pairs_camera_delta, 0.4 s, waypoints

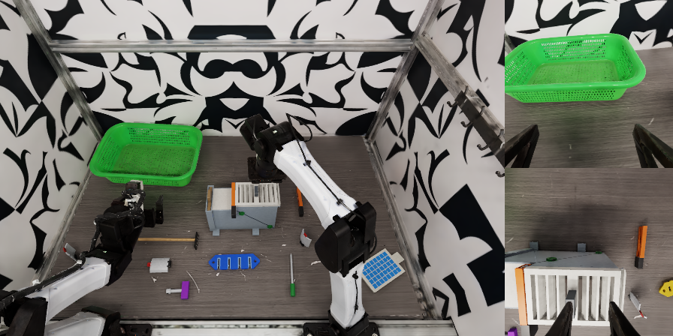R 35 31 830, -3 36 93, 100 -4 5, 31. L -327 92 867, 0 -56 83, 99 9 7, 90. Camera 884, 1 -62 -79

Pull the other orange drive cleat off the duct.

R: position x=-89 y=+77 z=-44 rotation rx=+2.8 ry=+1.0 rz=+1.5 grip=+1 | L: position x=+0 y=+0 z=+0
